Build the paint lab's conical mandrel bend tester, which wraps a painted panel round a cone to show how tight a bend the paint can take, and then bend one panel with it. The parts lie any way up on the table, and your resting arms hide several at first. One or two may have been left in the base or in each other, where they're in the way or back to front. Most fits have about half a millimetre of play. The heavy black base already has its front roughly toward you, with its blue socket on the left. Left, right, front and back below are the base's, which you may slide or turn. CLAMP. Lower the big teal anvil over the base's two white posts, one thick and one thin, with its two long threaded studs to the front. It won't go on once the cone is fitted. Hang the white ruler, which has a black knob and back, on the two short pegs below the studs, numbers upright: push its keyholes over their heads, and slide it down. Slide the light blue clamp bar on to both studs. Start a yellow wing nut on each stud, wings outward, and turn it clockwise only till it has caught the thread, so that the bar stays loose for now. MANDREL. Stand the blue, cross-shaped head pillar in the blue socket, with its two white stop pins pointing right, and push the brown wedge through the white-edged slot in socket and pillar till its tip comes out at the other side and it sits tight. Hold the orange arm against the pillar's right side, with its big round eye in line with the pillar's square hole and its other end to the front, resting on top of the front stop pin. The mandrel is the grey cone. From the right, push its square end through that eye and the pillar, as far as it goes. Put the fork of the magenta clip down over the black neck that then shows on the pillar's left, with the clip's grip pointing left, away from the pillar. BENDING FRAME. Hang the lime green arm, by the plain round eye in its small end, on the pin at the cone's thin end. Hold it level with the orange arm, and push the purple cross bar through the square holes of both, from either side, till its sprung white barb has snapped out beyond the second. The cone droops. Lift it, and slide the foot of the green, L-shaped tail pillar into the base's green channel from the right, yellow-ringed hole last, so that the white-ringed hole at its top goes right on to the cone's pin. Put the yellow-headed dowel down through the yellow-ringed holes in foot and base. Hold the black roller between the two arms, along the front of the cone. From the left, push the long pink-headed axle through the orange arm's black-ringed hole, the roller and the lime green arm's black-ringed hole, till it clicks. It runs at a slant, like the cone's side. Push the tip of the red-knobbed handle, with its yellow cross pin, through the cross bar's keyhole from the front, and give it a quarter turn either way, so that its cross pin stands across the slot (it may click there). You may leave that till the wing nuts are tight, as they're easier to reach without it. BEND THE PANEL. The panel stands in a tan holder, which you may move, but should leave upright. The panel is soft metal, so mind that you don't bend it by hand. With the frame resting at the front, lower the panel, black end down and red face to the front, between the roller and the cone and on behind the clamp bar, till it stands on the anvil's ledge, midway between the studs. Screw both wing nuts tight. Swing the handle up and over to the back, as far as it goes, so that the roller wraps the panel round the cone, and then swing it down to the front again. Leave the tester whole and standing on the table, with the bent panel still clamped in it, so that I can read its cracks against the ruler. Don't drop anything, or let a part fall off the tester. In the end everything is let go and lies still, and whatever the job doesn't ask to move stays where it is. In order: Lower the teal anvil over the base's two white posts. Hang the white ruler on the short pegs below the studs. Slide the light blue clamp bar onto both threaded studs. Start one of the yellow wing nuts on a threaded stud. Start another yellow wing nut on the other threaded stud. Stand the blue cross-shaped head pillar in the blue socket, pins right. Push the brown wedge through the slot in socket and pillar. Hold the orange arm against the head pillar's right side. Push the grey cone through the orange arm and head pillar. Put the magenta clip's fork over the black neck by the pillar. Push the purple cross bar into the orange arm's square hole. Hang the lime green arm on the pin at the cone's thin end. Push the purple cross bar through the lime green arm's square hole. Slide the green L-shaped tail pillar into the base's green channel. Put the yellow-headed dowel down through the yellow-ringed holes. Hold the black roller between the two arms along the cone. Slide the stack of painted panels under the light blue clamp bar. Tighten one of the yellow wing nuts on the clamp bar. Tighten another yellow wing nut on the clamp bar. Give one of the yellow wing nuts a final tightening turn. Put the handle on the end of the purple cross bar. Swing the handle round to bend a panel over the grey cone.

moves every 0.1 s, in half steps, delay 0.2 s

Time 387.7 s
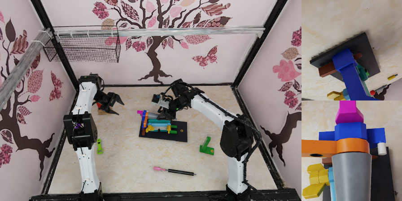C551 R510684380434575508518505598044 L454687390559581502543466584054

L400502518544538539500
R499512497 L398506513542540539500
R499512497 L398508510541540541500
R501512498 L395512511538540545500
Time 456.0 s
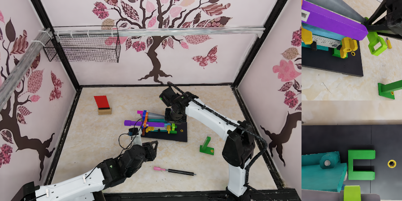C551 R530688372502596528599502485012 L500678337548543576576436488038

L491492530496454457500
L489496529497454456500
L489498526497456456500
L488498523498456457500
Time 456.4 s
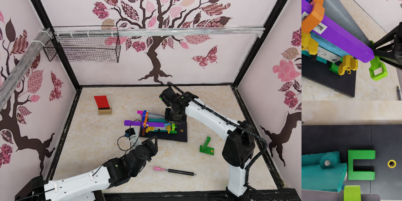C551 R530688372502596528599502485012 L499678341539538584565424504038

L488502520499458455517
L487504518499460455517
L483504516502460454509
L482506515502460454500
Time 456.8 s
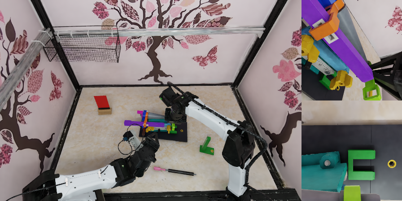C551 R530688372502596528599502485012 L499678344529532590547413516050

L481508512504462455500
L480508509504462455500
L480510506505464456500
L481512505506466459500
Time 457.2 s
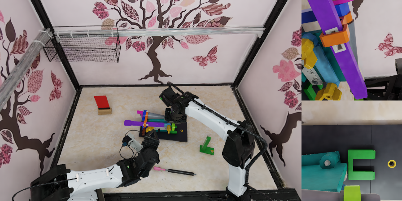C551 R530688372502596528599502485012 L498679346519526595524405522054

L489516503504476467500
L498520499502484478500
L495518504502488485500
L492516509501490491500
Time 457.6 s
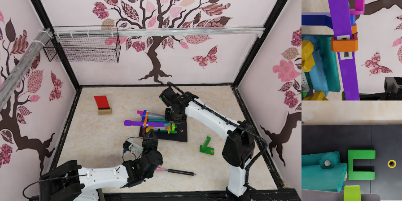C551 R530688372502596528599502485012 L498681347510521597503402521054

L489512514501490494500
L487510513499492497500
L488510516500494500500
L489508519
